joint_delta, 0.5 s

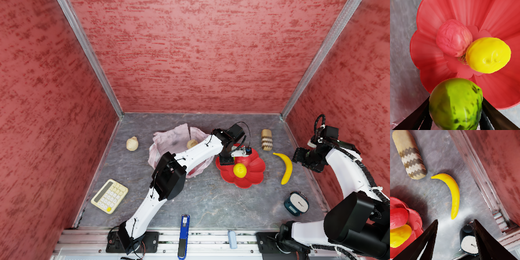R joints -23 84 68 -55 1 7, 292 -435 144, 28 -16 -95, -50 -86 0, 59. L joints -49 137 126 -59 2 41, 351 -112 85, 19 -27 -94, -98 -1 -20, 65. Camera -51 59 798, 63 0 -77, 0 -100 1

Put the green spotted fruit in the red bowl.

R500500500500500500501 L496517466562501536495
